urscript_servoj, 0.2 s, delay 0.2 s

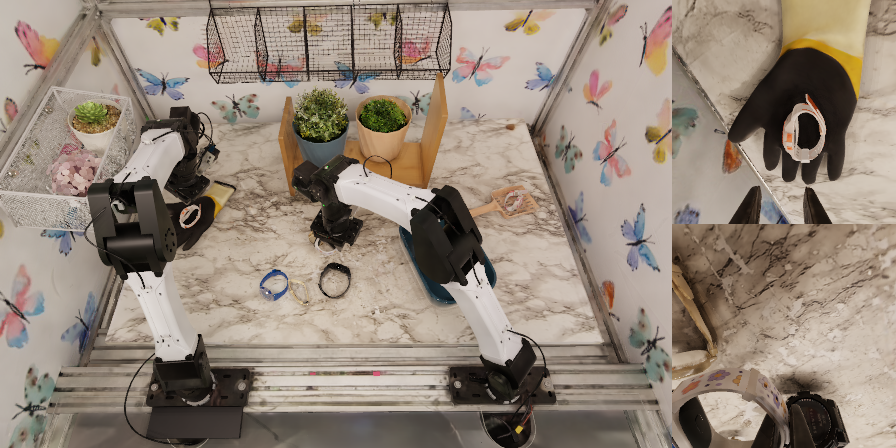R joints 47 133 115 -74 1 72, 301 19 65, -3 -2 -100, -43 -90 3, 7. L joints 4 115 97 -63 -18 33, 410 387 122, 12 34 -93, -45 -82 -35, 25. Camera -178 9 883, 55 2 -83, 0 -100 -2
servoj([0.8284, 2.3243, 2.0096, -1.2922, 0.0116, 1.2570]) # right
rq_move(236) # right
servoj([0.0730, 2.0112, 1.6992, -1.1081, -0.3203, 0.5762]) # left
rq_move(183) # left

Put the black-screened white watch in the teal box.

servoj([0.8295, 2.2761, 2.0021, -1.2984, 0.0157, 1.2578]) # right
rq_move(250) # right
rq_move(181) # left
